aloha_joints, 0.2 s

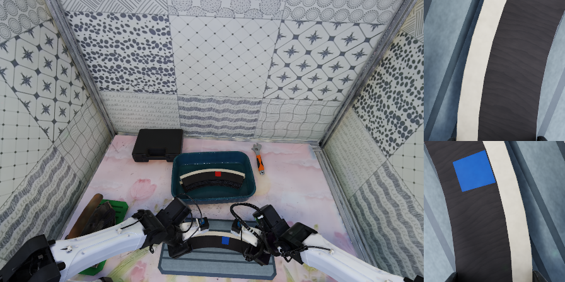R joints 37 69 36 -35 -11 -26, 180 -126 52, 15 36 -92, 91 -42 -2, 55. L joints -43 77 41 -33 8 24, 187 94 51, 13 -37 -92, -93 -36 2, 55. Camera -55 14 820, 69 1 -72, 4 -100 2
[-0.750, 1.347, 0.714, -0.568, 0.144, 0.421, 0.59, 0.641, 1.212, 0.627, -0.616, -0.189, -0.457, 0.59]

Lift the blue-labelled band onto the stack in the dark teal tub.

[-0.753, 1.295, 0.796, -0.707, 0.143, 0.428, 0.49, 0.643, 1.163, 0.712, -0.745, -0.183, -0.456, 0.49]
